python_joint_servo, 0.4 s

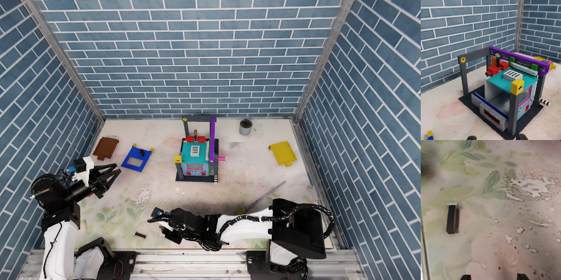R joints 78 88 41 11 8 0, 113 95 104, 31 75 -58, 94 -33 7, 35. L joints 29 43 26 6 76 10, 245 257 264, 68 -73 -4, -73 -68 1, 31. Camera -120 -86 875, 63 1 -78, 0 -100 -2
right.servo_j([1.365, 1.529, 0.710, 0.200, 0.142, 0.006])
right.gripper.move(0.035)
left.servo_j([0.509, 0.743, 0.450, 0.103, 1.329, 0.176])
left.gripper.move(0.031)

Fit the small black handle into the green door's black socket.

right.servo_j([1.415, 1.594, 0.677, 0.324, 0.183, 0.050])
right.gripper.move(0.036)
left.servo_j([0.509, 0.743, 0.450, 0.103, 1.329, 0.175])
